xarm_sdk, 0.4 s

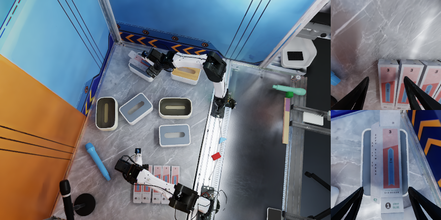R 455 -416 95, 46 -20 -87, -38 -93 2, 93. L 406 195 61, 8 -9 -99, -98 -17 -6, 73. Camera 250 190 1299, 6 -28 -96, -98 -20 0
right.set_servo_cartesian([455.3, -416.1, 95.4, 178.9, -29.9, -21.7])
right.set_gripper_position(847)
left.set_servo_cartesian([406.0, 195.2, 60.6, -176.4, -5.9, -80.4])
left.set_gripper_position(666)

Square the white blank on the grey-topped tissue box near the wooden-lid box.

right.set_servo_cartesian([456.8, -417.2, 86.6, 178.4, -28.8, -21.0])
right.set_gripper_position(850)
left.set_servo_cartesian([401.0, 196.5, 106.9, -177.1, -5.7, -80.3])
left.set_gripper_position(691)
